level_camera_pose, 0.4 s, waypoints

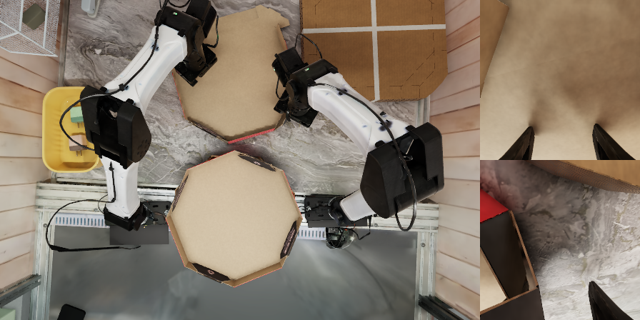R 161 717 151, 10 99 -7, 86 -12 -50, 64. L -125 724 280, -1 100 1, 68 0 73, 58. Camera 739, 0 100 2, 100 0 0
R540679288510599493586488450064 L469681320499600501568500573058

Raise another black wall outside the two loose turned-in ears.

R533679292501600499588499452065 L470685319499600499569501573060
